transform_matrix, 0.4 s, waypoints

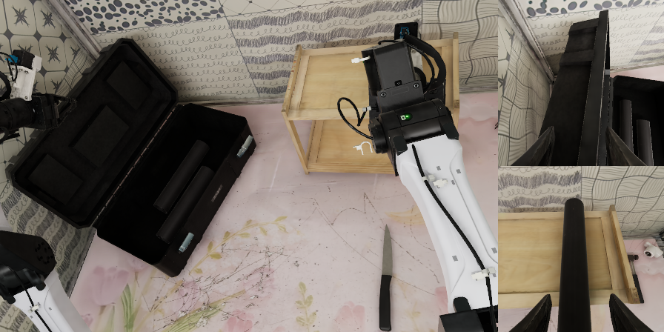R 511 -189 273, 78 -5 -62, -5 -100 1, 60. L 505 498 311, 76 -13 -63, -17 -99 0, 51. Camera 0 -205 866, 50 36 -79, 19 -93 -30
right matrix: 0.619 -0.053 0.784 0.511 -0.026 -0.999 -0.048 -0.189 0.785 0.010 -0.619 0.273; gripper: 0.060
left matrix: 0.623 -0.167 0.764 0.505 -0.107 -0.986 -0.129 0.498 0.775 -0.001 -0.632 0.311; gripper: 0.051

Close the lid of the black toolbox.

right matrix: 0.624 -0.051 0.780 0.511 -0.024 -0.999 -0.046 -0.188 0.781 0.010 -0.624 0.269
left matrix: 0.644 -0.167 0.747 0.505 -0.093 -0.986 -0.140 0.497 0.759 0.021 -0.650 0.301; gripper: 0.050
